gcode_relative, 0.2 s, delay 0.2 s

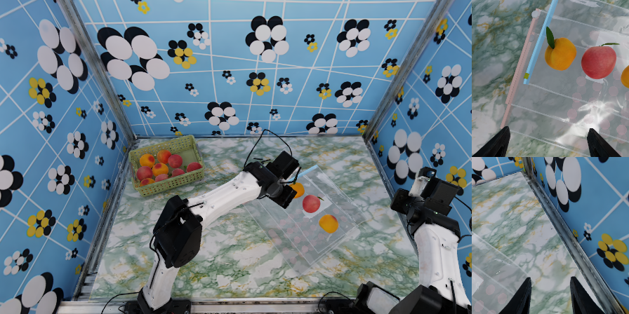R 287 -474 189, 66 -35 -66, -46 -89 1, 39. L 339 -81 151, 38 -31 -87, -65 -76 -1, 79. Camera -108 61 884, 64 0 -77, -1 -100 -1

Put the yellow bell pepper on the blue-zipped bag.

T1 G91 G1 X0.0 Y0.0 Z0.0 A0.0 B0.0 C0.0 S38.2
T2 G91 G1 X-0.2 Y0.2 Z0.0 A0.0 B0.3 C0.1 S78.8
